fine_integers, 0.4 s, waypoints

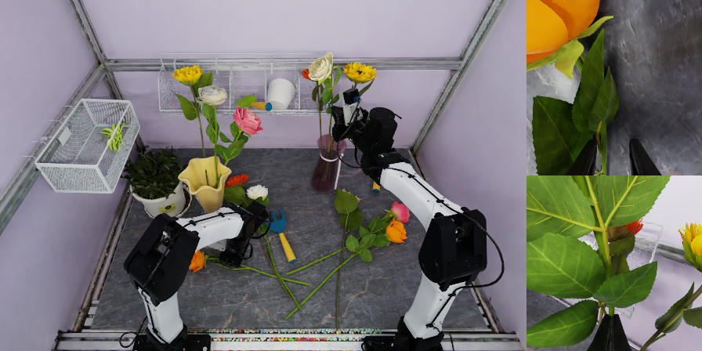R 561 -140 350, 91 42 -4, 42 -89 17, 3. L 251 164 19, 6 19 -98, 96 -29 0, 27. Camera -139 64 889, 64 0 -77, 0 -100 0
56116,-13993,34960,-20428,-6335,-20418,307,25133,16421,1905,-24166,-17959,-2488,2667

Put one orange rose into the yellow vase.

56916,-13953,32963,-20619,-6430,-20148,0,24615,16720,1417,-24077,-17807,-2405,2558
